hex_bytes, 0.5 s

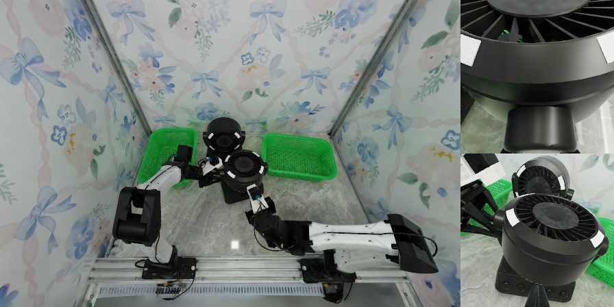R 82 651 324, -30 26 92, 91 -19 36, 0. L -45 723 450, 85 50 17, 19 0 -98, 35. Camera 882, 0 78 63, 100 0 0

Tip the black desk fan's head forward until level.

A75865A007447BFA61FFF800800800800800800FFF
